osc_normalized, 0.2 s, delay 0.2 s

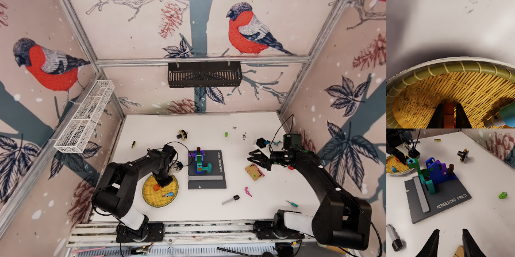R 281 -209 180, 37 77 -52, 90 -44 0, 25. L 220 223 31, -4 6 -100, -81 -59 0, 16. Camera -119 63 883, 64 0 -77, -2 -100 -1

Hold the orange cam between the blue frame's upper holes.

[0.000, 0.000, 0.000, 0.000, 0.000, 0.000, 0.44, -0.002, 0.002, 0.099, 0.002, 0.000, 0.002, 1.00]
